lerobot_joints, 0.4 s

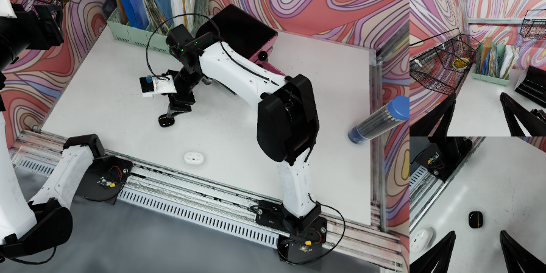R joints 54 125 109 -58 -31 -65, 217 138 114, -26 50 -82, 85 53 5, 72. L joints 26 35 68 -50 11 3, 198 362 387, 93 23 -27, 24 -97 0, 72. Camera -96 -66 696, 38 10 -92, 28 -96 0
{"right_j1.pos": 53.9, "right_j2.pos": 125.1, "right_j3.pos": 108.9, "right_j4.pos": -57.8, "right_j5.pos": -31.0, "right_j6.pos": -64.9, "right_grip.pos": 75, "left_j1.pos": 25.9, "left_j2.pos": 35.1, "left_j3.pos": 68.4, "left_j4.pos": -49.7, "left_j5.pos": 11.4, "left_j6.pos": 3.2, "left_grip.pos": 75}

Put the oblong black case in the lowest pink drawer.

{"right_j1.pos": 56.1, "right_j2.pos": 133.0, "right_j3.pos": 116.9, "right_j4.pos": -63.2, "right_j5.pos": -29.9, "right_j6.pos": -66.8, "right_grip.pos": 75, "left_j1.pos": 25.9, "left_j2.pos": 35.1, "left_j3.pos": 68.4, "left_j4.pos": -49.7, "left_j5.pos": 11.4, "left_j6.pos": 3.2, "left_grip.pos": 75}
